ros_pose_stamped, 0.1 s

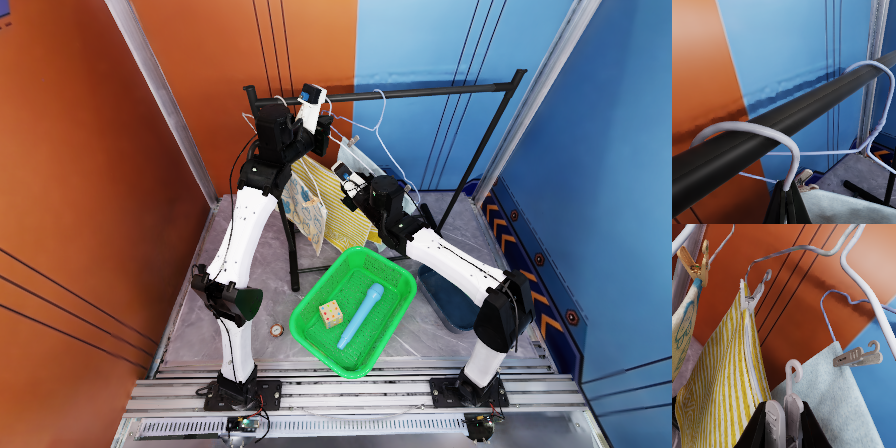R 461 24 380, 88 47 -2, 41 -74 52, 21. L 499 67 522, 81 -58 0, -58 -81 -13, 3. Camera -129 54 877, 64 -1 -77, -1 -100 0
right_pose: {position: {x: 0.4608, y: 0.0238, z: 0.3804}, orientation: {x: 0.620, y: 0.357, z: 0.699, w: 0.021}}
right_gripper: {position: 0.0207}
left_pose: {position: {x: 0.4987, y: 0.0665, z: 0.5224}, orientation: {x: 0.656, y: -0.261, z: 0.687, w: 0.171}}
left_gripper: {position: 0.0031}

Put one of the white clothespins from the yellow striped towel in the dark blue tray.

right_pose: {position: {x: 0.4579, y: 0.0253, z: 0.3807}, orientation: {x: 0.615, y: 0.363, z: 0.700, w: 0.018}}
right_gripper: {position: 0.0130}
left_pose: {position: {x: 0.4975, y: 0.0660, z: 0.5196}, orientation: {x: 0.663, y: -0.259, z: 0.680, w: 0.178}}
left_gripper: {position: 0.0000}
